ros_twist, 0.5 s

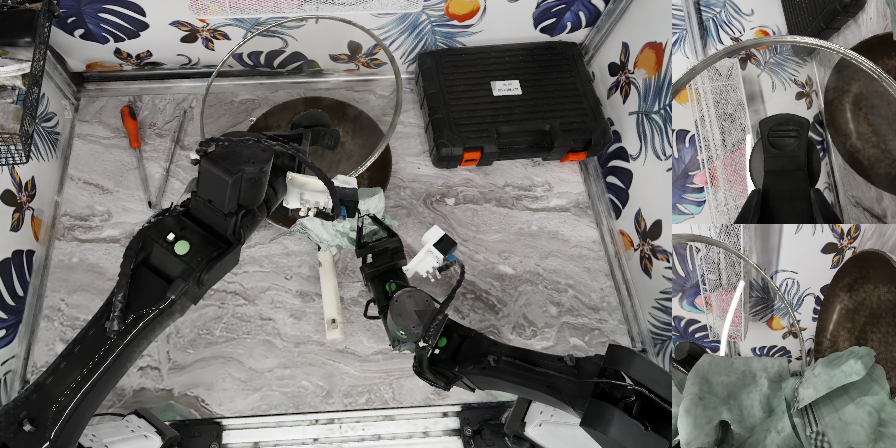R 305 -54 211, 97 25 -5, -2 -14 -99, 83. L 373 43 344, 79 -43 -43, -39 18 -90, 31. Camera 13 16 917, 39 -3 -92, -5 -100 1

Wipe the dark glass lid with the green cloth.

right_twist: {linear: {x: 0.000, y: 0.000, z: 0.000}, angular: {x: 0.00, y: 0.00, z: 0.00}}
right_gripper: {position: 0.050}
left_twist: {linear: {x: 0.000, y: 0.000, z: 0.000}, angular: {x: -0.01, y: 0.01, z: 0.01}}
left_gripper: {position: 0.000}
